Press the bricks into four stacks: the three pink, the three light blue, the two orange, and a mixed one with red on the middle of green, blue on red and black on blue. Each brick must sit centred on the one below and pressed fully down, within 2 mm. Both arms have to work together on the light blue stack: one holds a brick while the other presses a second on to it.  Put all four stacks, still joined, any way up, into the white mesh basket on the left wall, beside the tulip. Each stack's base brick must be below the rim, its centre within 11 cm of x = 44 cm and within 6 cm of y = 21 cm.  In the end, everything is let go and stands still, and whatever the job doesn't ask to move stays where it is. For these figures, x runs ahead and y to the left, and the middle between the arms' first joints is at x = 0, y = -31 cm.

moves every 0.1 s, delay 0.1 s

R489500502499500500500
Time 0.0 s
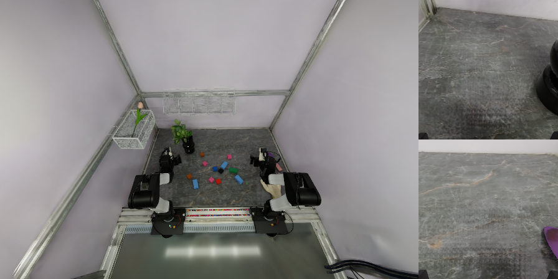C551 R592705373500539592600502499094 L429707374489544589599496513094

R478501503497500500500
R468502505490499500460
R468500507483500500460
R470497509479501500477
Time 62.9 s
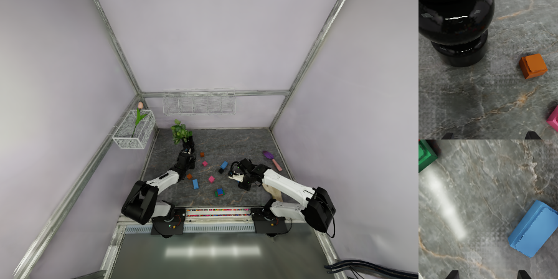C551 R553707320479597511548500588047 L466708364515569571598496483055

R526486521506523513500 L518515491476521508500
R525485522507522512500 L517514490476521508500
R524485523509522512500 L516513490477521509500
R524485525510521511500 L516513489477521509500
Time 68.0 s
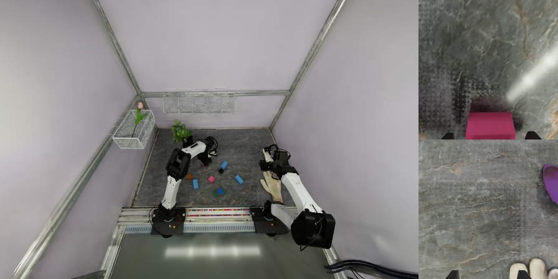C551 R592693351493577563600502508047 L491725364501600496561496421055

L500504500
L499504499
L499504499
L499504499
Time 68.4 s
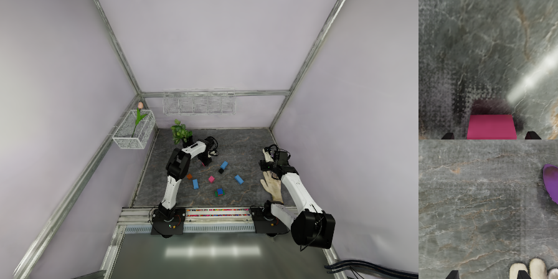C551 R592693351493577563600502508047 L491726364502600497562497421055

L500502500
hold
L500500500500499500462
L500500500500500500462
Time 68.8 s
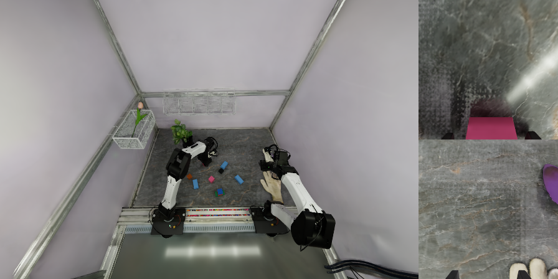C551 R592693351493577563600502508047 L491726364501600497563497422046

L500500500500500500480
L500500500500500500488
L500500500500500500488
L500500500500500500488
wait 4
L500488498
L501476496
L507463480500497500490
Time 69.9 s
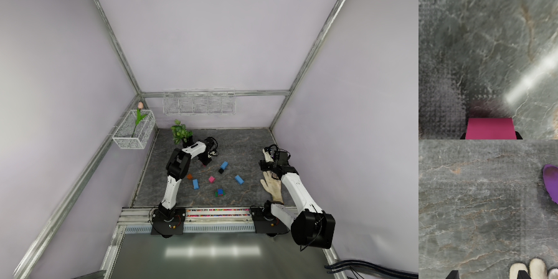C551 R592693351493577563600502508047 L491726364501600496563496422030

L514451466501494499490
L518450458503492498490
L517456455503491498490
L512468456501490499490
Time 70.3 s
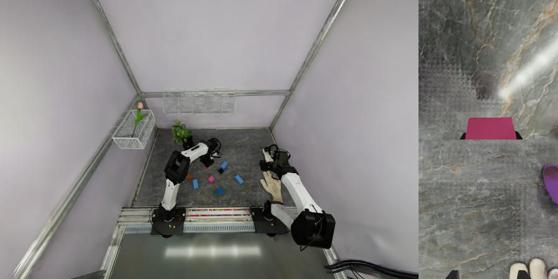C551 R592693351493577563600502508047 L496717354501600496565497424030

L505480471500491500490
L505482473500492500490
L505481475501493499490
L506479473502494498490
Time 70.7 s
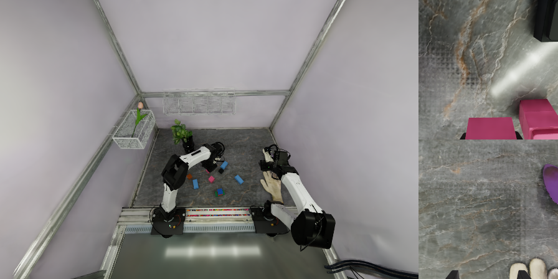C551 R592693351493577563600502508047 L499714343500600495570497428030

L505480480502496498490
L503486485502497498490
L501493489502497498490
L501496489
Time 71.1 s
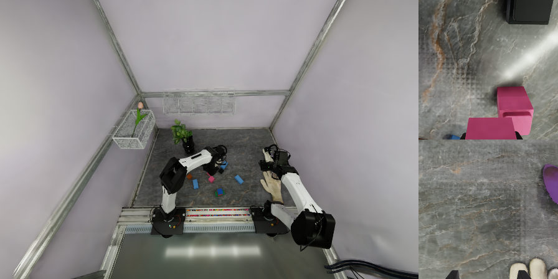C551 R592693351493577563600502508047 L501712337499600496571497430030

L504495492502499497490
L506492496503499496490
L505491497504499496490
L505492497503499496490
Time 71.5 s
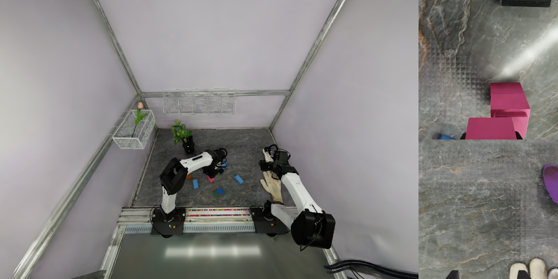C551 R592693351493577563600502508047 L501715333498600494572498431030

L505492497503499496490
L505491498503499496490
L504491498503499497490
L503492498503500497490
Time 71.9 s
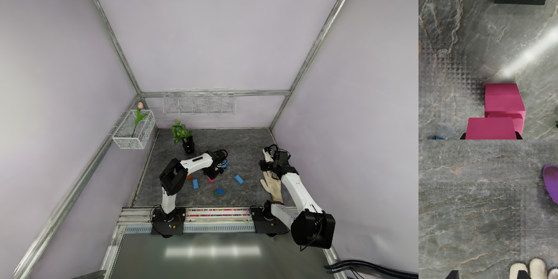C551 R592693351493577563600502508047 L502715332499600495572498431030

L503492498502500497490
L502492499502500497490
L501492499
L501492499
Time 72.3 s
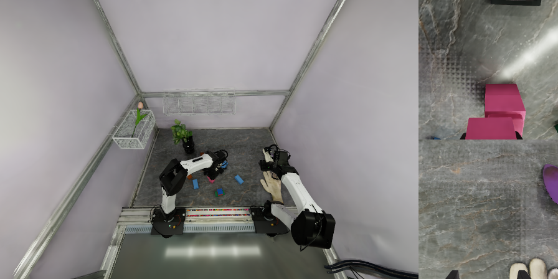C551 R592693351493577563600502508047 L502715332499600496573498431030

L501492499
L502492500
L502492501
L501494501
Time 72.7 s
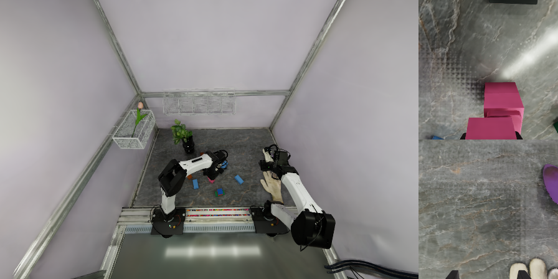C551 R592693351493577563600502508047 L502715332500600497572498431030

L501496500
hold
hold
hold
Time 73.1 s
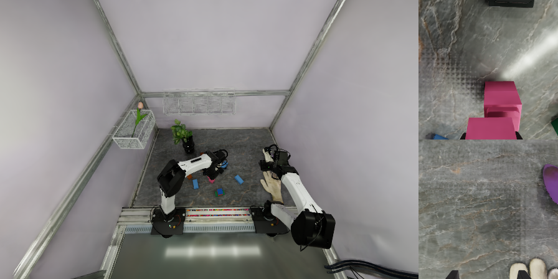C551 R592693351493577563600502508047 L502714332501600498572498431030

L499497502500499500490
L498494503500498500490
L498489504
L500484506
L502486505
L503492503
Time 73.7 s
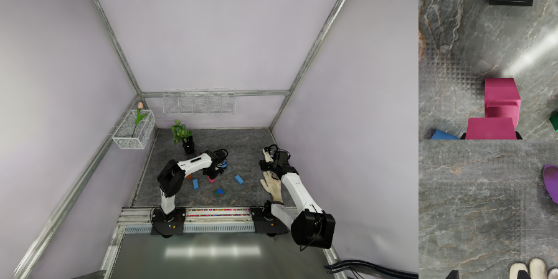C551 R592693351493577563600502508047 L503711332501600498573498431030

L501500499
L502503498
L502504499
L503506498
